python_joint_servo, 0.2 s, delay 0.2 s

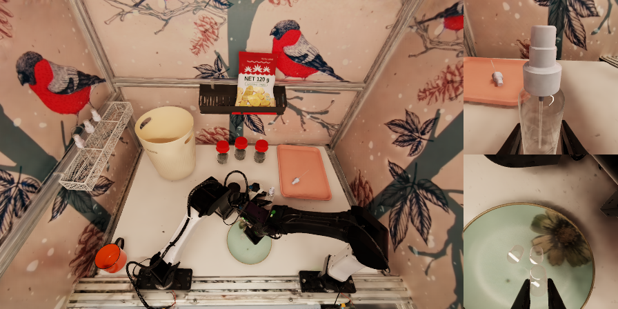R joints 62 91 54 -36 6 16, 167 -26 66, 22 20 -96, 71 -71 1, 16. L joints -37 145 64 80 49 1, 336 -114 46, 6 -100 -3, -100 -6 0, 36. Camera -153 78 916, 66 -1 -75, 1 -100 3
right.servo_j([1.081, 1.594, 0.935, -0.622, 0.106, 0.282])
right.gripper.move(0.016)
left.servo_j([-0.649, 2.531, 1.123, 1.393, 0.853, 0.024])
left.gripper.move(0.036)

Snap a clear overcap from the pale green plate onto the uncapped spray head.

right.servo_j([0.829, 1.627, 1.366, -1.161, 0.054, 0.134])
right.gripper.move(0.001)
left.gripper.move(0.014)
